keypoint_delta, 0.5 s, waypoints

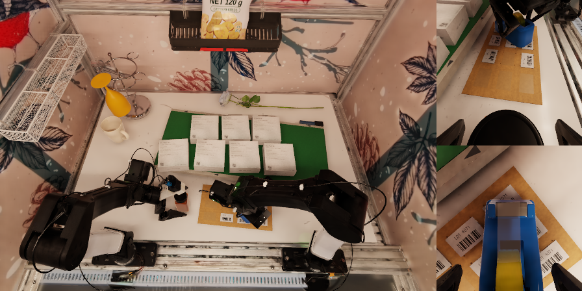R 124 845 288, 26 93 25, 70 0 -72, 94. L -111 819 300, 86 51 1, 3 -3 -100, 94. Camera 886, 1 84 54, 100 -1 0

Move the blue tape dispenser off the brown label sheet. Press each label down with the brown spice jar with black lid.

R502504501503502497504498498 L500502501499507505497502505
